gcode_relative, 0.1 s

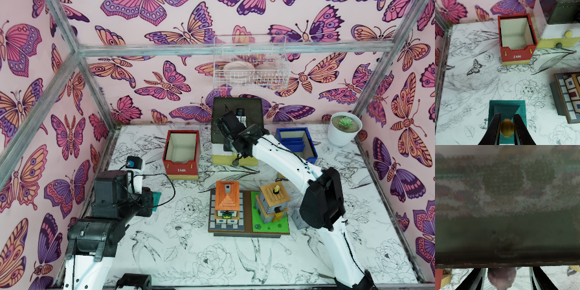R 488 -3 181, 67 -6 -74, -8 -100 0, 49. L 233 281 274, 74 -9 -66, -13 -99 -1, 13. Camera -123 71 906, 64 0 -77, -1 -100 -1

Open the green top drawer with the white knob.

T1 G91 G1 X0.0 Y0.0 Z0.0 A-0.1 B0.1 C-0.2 S47.7
T2 G91 G1 X0.0 Y0.0 Z0.0 A0.0 B0.0 C0.0 S6.8
